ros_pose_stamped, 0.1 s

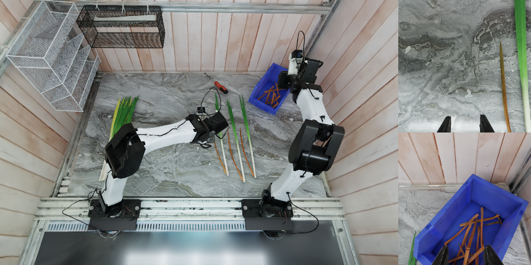R 516 -406 219, 83 0 -55, -2 -100 -2, 31. L 297 -45 78, 47 -2 -88, 3 -100 3, 28. Camera -140 -26 895, 48 -1 -88, 0 -100 1
right_pose: {position: {x: 0.5158, y: -0.4059, z: 0.2191}, orientation: {x: -0.881, y: 0.011, z: -0.472, w: 0.003}}
right_gripper: {position: 0.0311}
left_pose: {position: {x: 0.2970, y: -0.0451, z: 0.0781}, orientation: {x: 0.971, y: 0.018, z: 0.240, w: 0.013}}
left_gripper: {position: 0.0281}

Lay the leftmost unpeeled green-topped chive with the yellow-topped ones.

right_pose: {position: {x: 0.4678, y: -0.3548, z: 0.2419}, orientation: {x: -0.826, y: -0.104, z: -0.548, w: 0.078}}
right_gripper: {position: 0.0319}
left_pose: {position: {x: 0.2980, y: -0.1079, z: 0.0702}, orientation: {x: 0.967, y: 0.042, z: 0.249, w: -0.019}}
left_gripper: {position: 0.0284}
